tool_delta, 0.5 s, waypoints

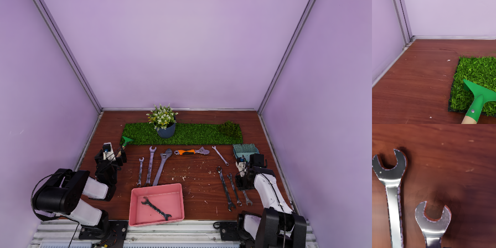R 268 850 326, -6 97 22, 99 3 15, 12. L -396 772 479, -28 14 95, 96 12 26, 93. Camera 886, -1 76 65, 100 1 0

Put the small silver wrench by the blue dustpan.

R512507515498511497488 L500500500500500500500
